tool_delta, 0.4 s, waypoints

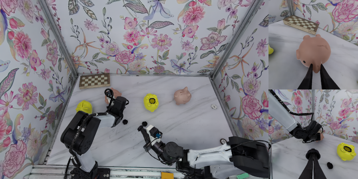R 28 685 306, -66 1 75, 75 -1 66, 1. L -141 803 559, -23 48 85, 89 -24 37, 19. Camera 884, -1 77 64, 100 1 0

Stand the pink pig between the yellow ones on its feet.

R500500500501500500499 L500500500501501500481
